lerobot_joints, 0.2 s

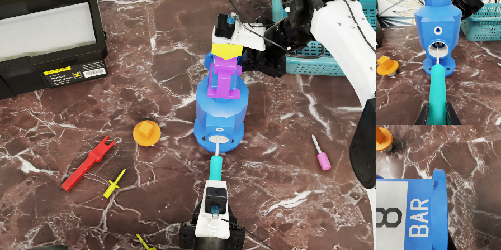R joints 13 135 122 -64 -32 -67, 470 -96 98, 4 56 -83, 99 -10 -2, 9. L joints -80 108 51 6 -67 -48, 216 -37 93, 94 -9 -32, -9 -100 -1, 20. Camera 7 -2 857, 41 1 -91, 0 -100 -1
{"right_j1.pos": 13.5, "right_j2.pos": 135.1, "right_j3.pos": 122.0, "right_j4.pos": -64.3, "right_j5.pos": -31.6, "right_j6.pos": -66.8, "right_grip.pos": 10, "left_j1.pos": -80.4, "left_j2.pos": 108.2, "left_j3.pos": 50.6, "left_j4.pos": 6.4, "left_j5.pos": -67.1, "left_j6.pos": -48.0, "left_grip.pos": 21}

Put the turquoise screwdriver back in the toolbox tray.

{"right_j1.pos": 13.5, "right_j2.pos": 135.1, "right_j3.pos": 122.0, "right_j4.pos": -64.3, "right_j5.pos": -31.6, "right_j6.pos": -66.8, "right_grip.pos": 0, "left_j1.pos": -80.4, "left_j2.pos": 108.0, "left_j3.pos": 50.5, "left_j4.pos": 7.8, "left_j5.pos": -66.9, "left_j6.pos": -47.3, "left_grip.pos": 0}
